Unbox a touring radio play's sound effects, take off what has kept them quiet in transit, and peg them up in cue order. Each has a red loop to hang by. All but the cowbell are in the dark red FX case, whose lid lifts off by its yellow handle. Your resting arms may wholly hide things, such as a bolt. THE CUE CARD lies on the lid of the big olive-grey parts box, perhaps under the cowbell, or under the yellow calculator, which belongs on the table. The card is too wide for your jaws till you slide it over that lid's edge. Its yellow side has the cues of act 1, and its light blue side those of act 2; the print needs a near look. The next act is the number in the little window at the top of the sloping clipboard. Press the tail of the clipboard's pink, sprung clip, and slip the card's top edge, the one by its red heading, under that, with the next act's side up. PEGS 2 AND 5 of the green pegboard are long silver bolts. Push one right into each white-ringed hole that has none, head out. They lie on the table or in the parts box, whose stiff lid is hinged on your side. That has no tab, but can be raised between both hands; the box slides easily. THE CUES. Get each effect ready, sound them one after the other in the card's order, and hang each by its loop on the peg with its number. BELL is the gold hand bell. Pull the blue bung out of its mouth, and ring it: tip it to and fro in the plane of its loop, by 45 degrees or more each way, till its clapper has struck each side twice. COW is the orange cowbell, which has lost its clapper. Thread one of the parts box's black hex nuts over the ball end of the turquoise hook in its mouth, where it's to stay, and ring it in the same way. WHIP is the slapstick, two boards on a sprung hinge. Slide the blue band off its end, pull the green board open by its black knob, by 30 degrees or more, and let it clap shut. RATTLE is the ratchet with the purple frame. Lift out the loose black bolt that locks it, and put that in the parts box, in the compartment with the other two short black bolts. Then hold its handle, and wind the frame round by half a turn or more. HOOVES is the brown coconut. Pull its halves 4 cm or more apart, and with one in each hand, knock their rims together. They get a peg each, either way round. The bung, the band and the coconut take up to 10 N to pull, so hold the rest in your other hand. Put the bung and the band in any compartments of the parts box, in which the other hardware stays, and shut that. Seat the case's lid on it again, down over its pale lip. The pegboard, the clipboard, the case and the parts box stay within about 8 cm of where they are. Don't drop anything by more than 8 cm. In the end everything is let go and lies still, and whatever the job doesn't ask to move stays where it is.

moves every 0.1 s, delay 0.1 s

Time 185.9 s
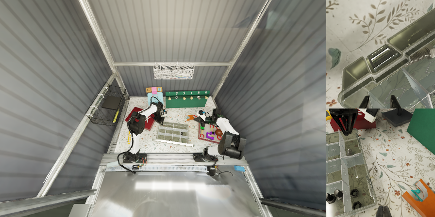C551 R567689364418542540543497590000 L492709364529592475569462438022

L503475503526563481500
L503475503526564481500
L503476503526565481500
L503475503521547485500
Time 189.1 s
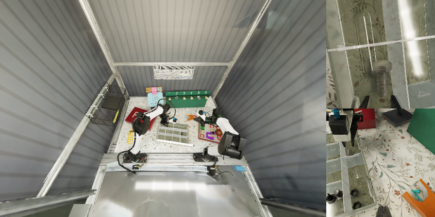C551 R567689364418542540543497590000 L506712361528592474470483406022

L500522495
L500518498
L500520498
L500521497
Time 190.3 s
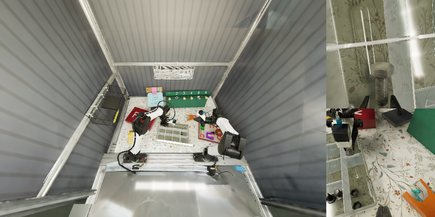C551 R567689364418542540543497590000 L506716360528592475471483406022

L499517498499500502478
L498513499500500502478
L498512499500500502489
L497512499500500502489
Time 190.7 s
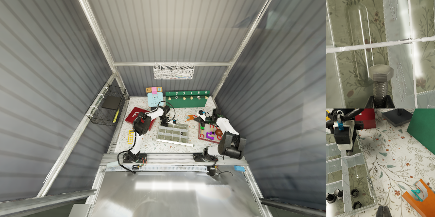C551 R567689364418542540543497590000 L506717360528592474471482406012

L497512499500501502489
L498512499
L497512499
L497512499
L498512499
L498512499
L497512499
L497512499
L498512499
L498512499
L498512499
L497512499
L498512499
L497512499
L497512499500500502514
L498512499500500502510
L498512499500500502508
L497511499
L497510499
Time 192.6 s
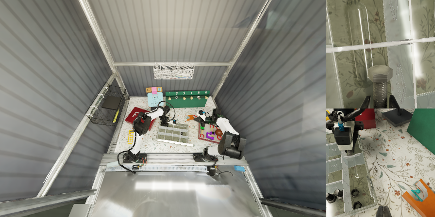C551 R567689364418542540543497590000 L506718360529592474472482406020

L497511499
L497511499
L497511499
L497511499
L497511499
L497511499
L497510499
L497510499500501502480
L497511499500501502480
L497509499500501503487
L497509499500501503487
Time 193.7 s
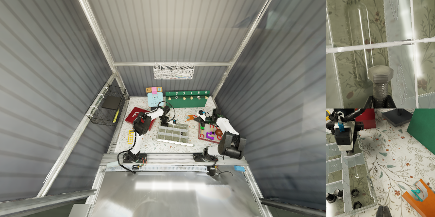C551 R567689364418542540543497590000 L506718360529592474472482406014

L497509499500501502486
L500500500500500500490
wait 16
R492498505495505502538 L499495500
R484497509491509504538 L499489501
R476495514486514506524 L498481501
R474494518484518507500 L498473502
R475493524482521508500 L498464502
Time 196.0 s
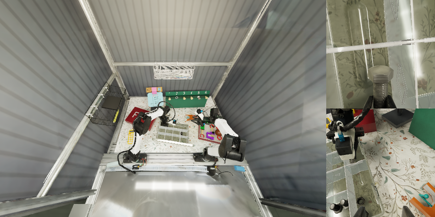C551 R561688365419543540548507588038 L506718360528592474472482406014

R476493527481523509500 L499456502
R476492529481524509500 L500447501
R477492529482525509500 L500439500501501497490
R477491530483525509500 L504441505505502493490
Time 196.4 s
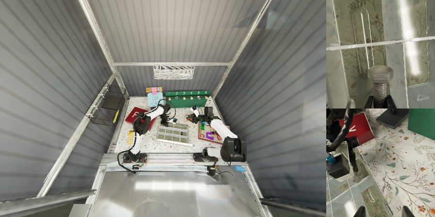C551 R549686369423546544561531573038 L507710361527593473472481406014

R477489532484526509500 L506446508509503489490
R477486534485525509500 L509453513513505484490
R476481536487525508500 L514452520517506479490
R480479534491523508500 L519450526521506474490
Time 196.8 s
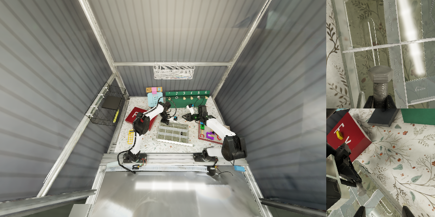C551 R540686372429553547571550550038 L508705365531593478467489406014

R484481530493520507500 L522450528523507471490
R493484524498515505500 L525450529524508470490
R497485521502510503500 L527448531525509469490
R499485517505507502500 L529446532526509468490
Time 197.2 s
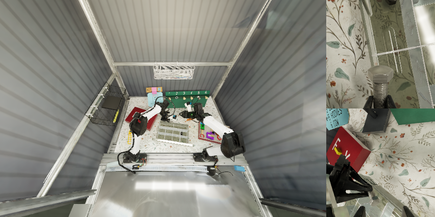C551 R535685376434555550574557535038 L511703371544589489462507408014

R498485516507504501500 L529443533526509468490
R497485515508503501500 L530440533527510468490
R497485514508502501500 L529436532527510468490
R497486513508502501500 L524438525523508472490
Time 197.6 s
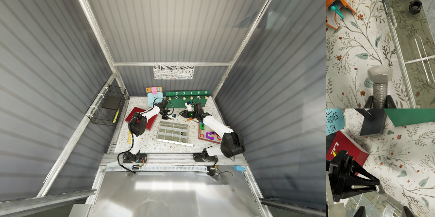C551 R536684378435555553575557532038 L517702380562579501460533414014

R498489510506501501500 L521439521521507475490
R499494506504500500500 L519440519520507477490
R500497502 L518440518520507478490
L515442516518507479490
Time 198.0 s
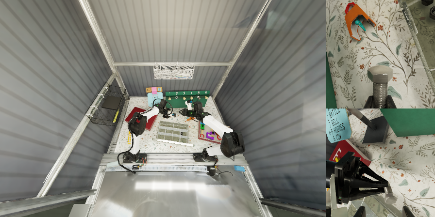C551 R535681380436552556575556534038 L521700384570571507462545419014

L512446513516506481490
L511448511515505483490
L511450511514505483490
L512449511514505483490
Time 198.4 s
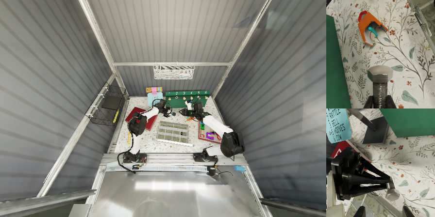C551 R535681380436552556575556534038 L523698387576564510464555424014

L511450512514506483490
L509453509512505485490
L506457507510504488490
L505461505509504489490
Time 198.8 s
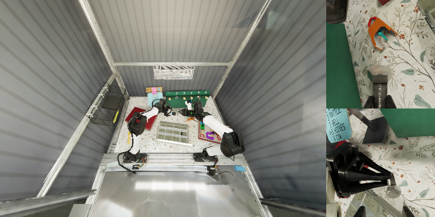C551 R535681380436552556575556535038 L525695389580559512466561428014

L505462504508504490490
L504462504508503490490
L504463504507503491490
L503465503507503492490
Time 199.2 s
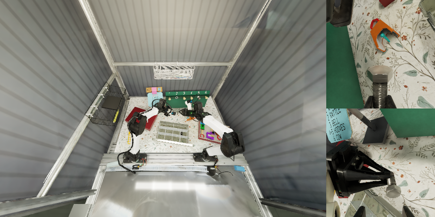C551 R535681380436552556575556535038 L525693390582556512467563430014

L503468502506502493490
L503471501506501495490
L502475502505501496490
L502483502503500498490
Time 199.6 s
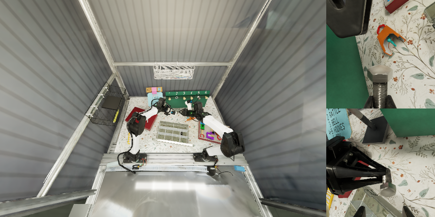C551 R535682380436552556575556535038 L526688390585552512469567432014

L501493502
L500502501
L499506500
L499505500
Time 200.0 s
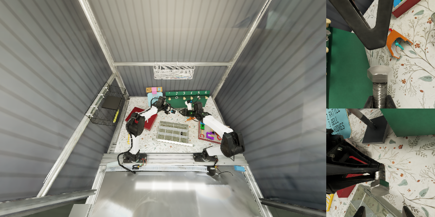C551 R535682380436552556575556535038 L526684391586549513470569434014

L499505500
L499505500
L499505500
L499505500
L499505500
L499505500
L499505500
L499504500
L500503500
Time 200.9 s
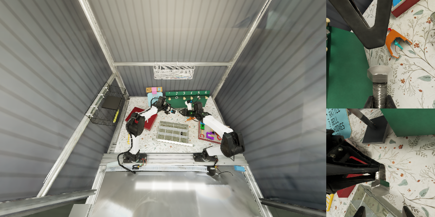C551 R535682380436552556575556535038 L526685391586550513470569434014

L500503500
L500503500
L500502500
L500502500
L500502500
L500502500
L500502500
L500502500
L500502500
L500502500
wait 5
L500502500
R495503503501501501500
R490506506
R491506506
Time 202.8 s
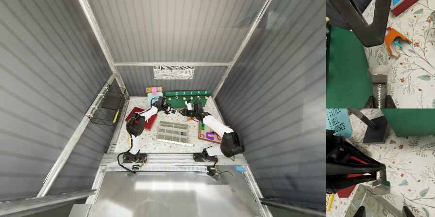C551 R535681380435551556575556535038 L526685391585550514470569434014

R490510508501501500500
R492514510
R492516511
R494514509500503499500
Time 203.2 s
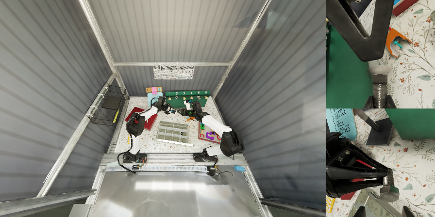C551 R532681381434550556574556537038 L526685391585550514470569434014

R495512509
R494511509
R494514509
R493516509
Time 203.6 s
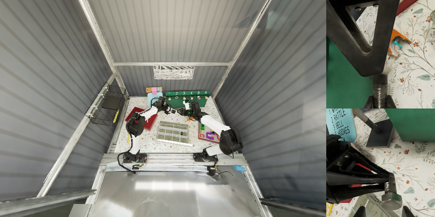C551 R530683383434549557574556537038 L526685391585550514470568433014

R495513508
R497510507
R498508506
R498508505 L501499499
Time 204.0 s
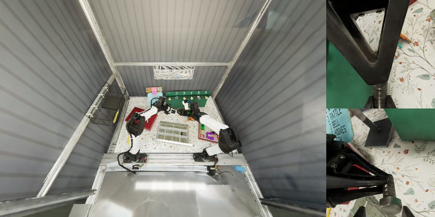C551 R529684384435550557574556536038 L526686391585551514470568433014

R498508505
R498508505 L501499499
R498508504 L501499498
R499507502499501500463 L502498498
R501505500499500500463 L502497498
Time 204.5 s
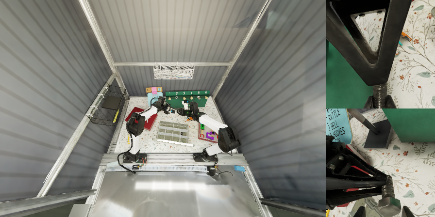C551 R529685385436550559575555535030 L525686392585551515471568433014

R498500497500498501479 L502497497
R498500497500498501479 L503497497
R498500497500498501479 L503497497
R498500497 L503497497
R498500497 L503497497
R498500497 L502497497
R498500497 L502497497
R498500497 L502497497
R498500497 L502497498
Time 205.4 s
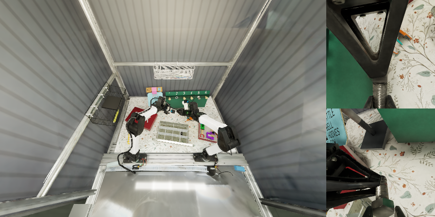C551 R529686386437550559576555534023 L525686392585551515471568433014

R499500497 L502497498
R499499497 L502497498
R499499497 L502497498
R498499498 L502497498
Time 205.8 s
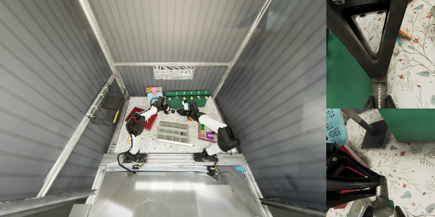C551 R529686386436550559576556535023 L525686392585551515470568433014

R499499498 L502497498
R499499498 L502497498
R499499498 L502497498
R498499498 L502497499501501499521
R498499498 L502497499501501499521
R499499499 L501497499501501499517
R505499505500503498490 L491502508500496502500
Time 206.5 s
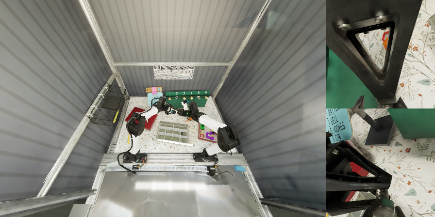C551 R527686384433550555573557537023 L528685389587549511469569435034

R506499506501504499490 L489502510500495502500
R506499506501504499490 L491502508500496502500
R505499506501504499490 L491502507500496502500
R505499506501504499490 L492502507500496502500
R505499505500504499490 L481497505500497502500
R504499504500503499490 L472492502500497502500
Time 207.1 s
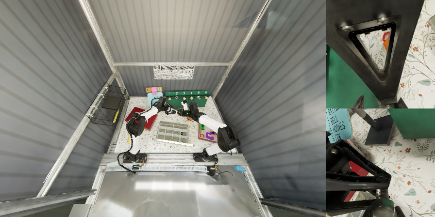C551 R527686384434550556574556537023 L527684389587549512470569434034

R503499503 L465487505499497503500
R501499502 L464484507498497503500
R501495509504503497490 L468488511495497504500
R502493515507504495490 L473490516494497504500
